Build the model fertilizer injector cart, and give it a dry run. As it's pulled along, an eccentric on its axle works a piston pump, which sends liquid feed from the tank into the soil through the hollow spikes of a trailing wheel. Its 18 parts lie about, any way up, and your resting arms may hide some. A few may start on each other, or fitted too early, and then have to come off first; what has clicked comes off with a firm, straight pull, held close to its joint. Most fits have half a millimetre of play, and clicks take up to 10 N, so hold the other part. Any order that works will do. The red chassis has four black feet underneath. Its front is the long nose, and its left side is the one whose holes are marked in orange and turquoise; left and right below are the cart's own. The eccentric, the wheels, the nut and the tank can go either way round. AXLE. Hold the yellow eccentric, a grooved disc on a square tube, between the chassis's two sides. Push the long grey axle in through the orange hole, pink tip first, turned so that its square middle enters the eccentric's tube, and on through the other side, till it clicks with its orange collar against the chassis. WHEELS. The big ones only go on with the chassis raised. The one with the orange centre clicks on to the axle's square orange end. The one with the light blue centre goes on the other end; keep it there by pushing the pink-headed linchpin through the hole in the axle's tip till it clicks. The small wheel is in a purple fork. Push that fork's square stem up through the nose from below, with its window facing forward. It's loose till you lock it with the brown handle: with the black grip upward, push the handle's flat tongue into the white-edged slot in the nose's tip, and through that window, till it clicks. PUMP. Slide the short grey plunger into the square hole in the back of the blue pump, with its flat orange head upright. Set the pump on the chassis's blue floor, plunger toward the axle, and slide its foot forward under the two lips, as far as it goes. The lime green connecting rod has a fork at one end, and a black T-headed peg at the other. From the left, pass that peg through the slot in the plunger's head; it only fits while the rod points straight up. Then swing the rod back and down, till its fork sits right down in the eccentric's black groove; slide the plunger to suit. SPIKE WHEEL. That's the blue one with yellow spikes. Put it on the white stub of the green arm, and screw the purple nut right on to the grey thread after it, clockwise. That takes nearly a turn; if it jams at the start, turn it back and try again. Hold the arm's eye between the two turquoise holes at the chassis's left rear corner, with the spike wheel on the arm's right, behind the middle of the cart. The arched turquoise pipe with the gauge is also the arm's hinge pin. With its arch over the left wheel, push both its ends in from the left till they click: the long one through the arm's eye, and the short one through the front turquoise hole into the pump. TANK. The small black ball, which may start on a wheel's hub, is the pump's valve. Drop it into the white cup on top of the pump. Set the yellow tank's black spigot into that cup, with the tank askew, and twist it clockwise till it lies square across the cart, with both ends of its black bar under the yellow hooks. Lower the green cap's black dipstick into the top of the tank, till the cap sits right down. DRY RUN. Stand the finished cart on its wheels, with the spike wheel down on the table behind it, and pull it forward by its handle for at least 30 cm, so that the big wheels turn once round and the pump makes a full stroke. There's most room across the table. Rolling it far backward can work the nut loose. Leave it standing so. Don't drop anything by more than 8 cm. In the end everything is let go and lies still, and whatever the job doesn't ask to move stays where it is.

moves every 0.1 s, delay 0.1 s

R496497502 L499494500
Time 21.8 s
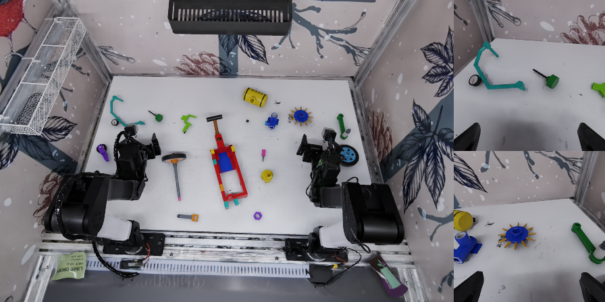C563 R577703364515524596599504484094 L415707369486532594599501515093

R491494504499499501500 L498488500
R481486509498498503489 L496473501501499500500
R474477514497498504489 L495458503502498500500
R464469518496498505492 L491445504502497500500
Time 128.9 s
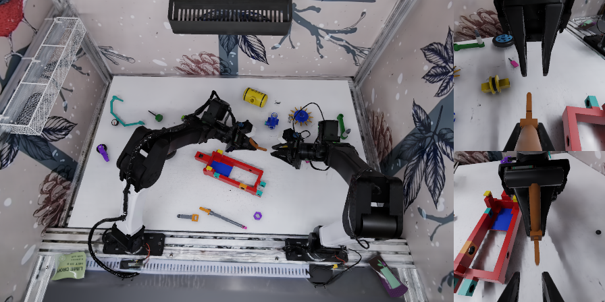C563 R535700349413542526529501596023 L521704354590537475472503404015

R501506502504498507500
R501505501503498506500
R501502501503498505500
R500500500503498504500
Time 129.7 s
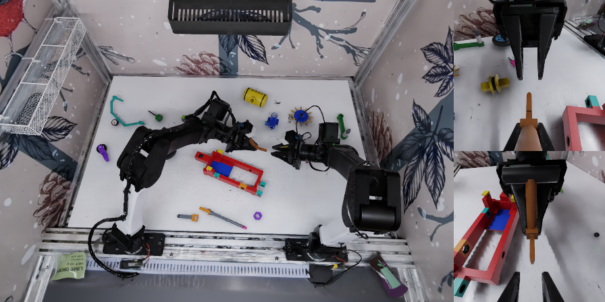C563 R535702350411537526528500596023 L521704354590537475472503404015

hold
hold
hold
hold
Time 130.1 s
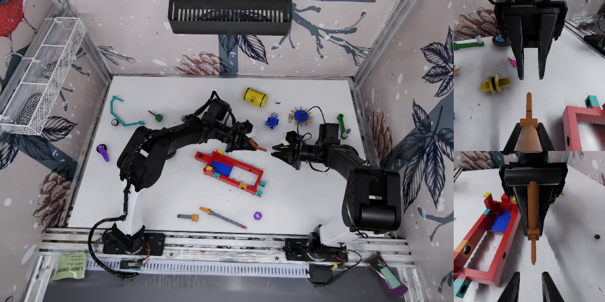C563 R535702350410536526528499596023 L521704354590537475472503404015

hold
R496502502501500500500
R492502503
R487504505502500500500
R484503506
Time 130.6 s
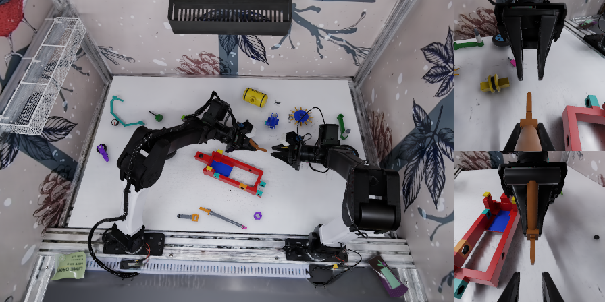C563 R534703350410535526527498596023 L521704354589537475472503404015

R485503508
R490502509
R493503509501503498500
R493504507501503498500
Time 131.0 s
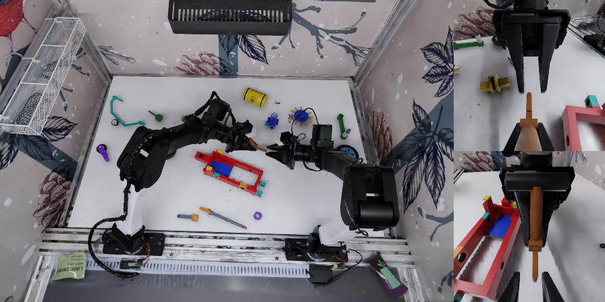C563 R530703351409533526526497596023 L521704354589537475472503404015

R492505506500503498500
R492505507500502498500
R493504507500503498500
R494504507500503497500
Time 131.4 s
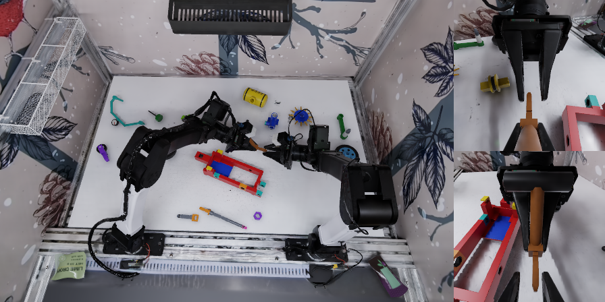C563 R528704352409533526526497597023 L521704354589537475472503404015

R495503506500503497500
R497502506500502498500
R499502505500502498500
R499502505500502498500
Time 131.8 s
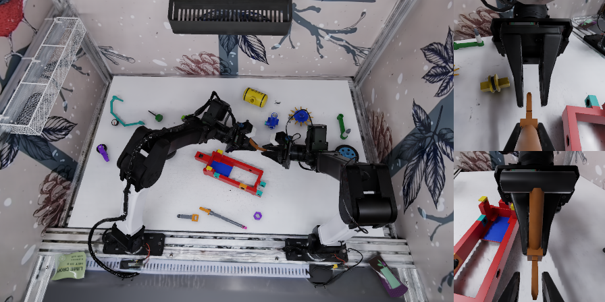C563 R527705352409533526526497596023 L521704354589537475472503404015

R499501505500502498500
R499501505500502498500
R499501504
R499500503
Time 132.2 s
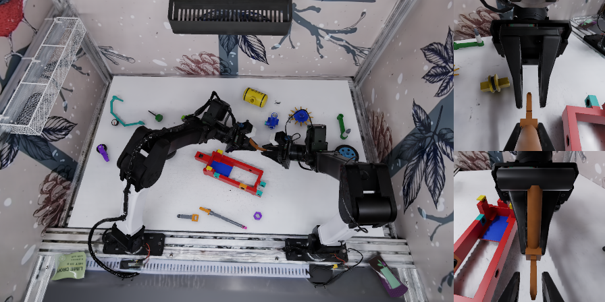C563 R527705353410534527527497596023 L521704354589537475472503404015

R500499503
R500499502
R500498502
R500498501
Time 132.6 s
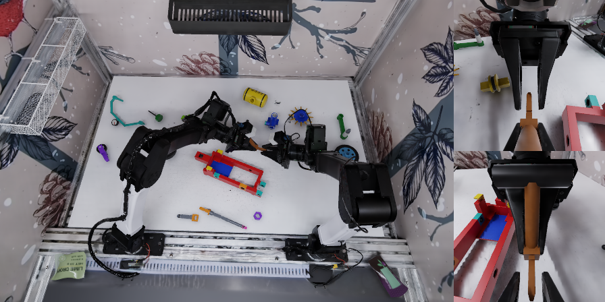C563 R527706353411535527528497596023 L521704354589537475472503404015

R500498501
R500498501
R500498501
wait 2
R500500500500500500477
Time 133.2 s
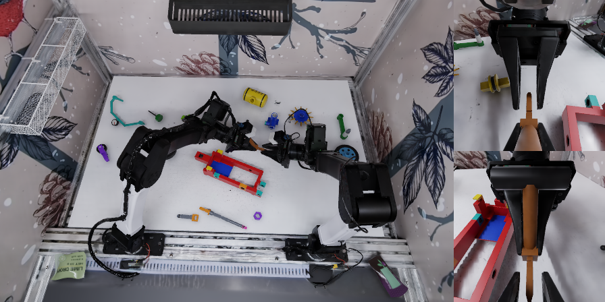C563 R527705353411535528528497596023 L521704354589537475472503404015

R500500500500500500477
R500499500500500500493
R500499500500500500495
R500500500500500500495
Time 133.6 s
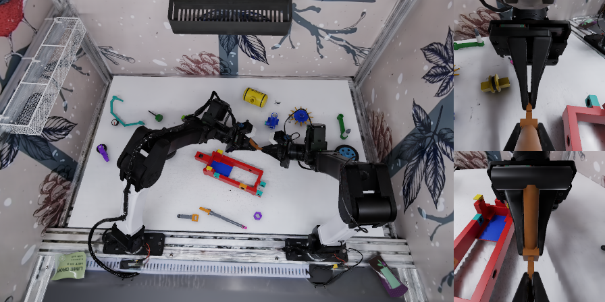C563 R527705353410535527528497596005 L521704354590537475472503404015

R500500500500500500495
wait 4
L500500500499500500514
L500500500499500500507
L500500500499500500505
hold
hold
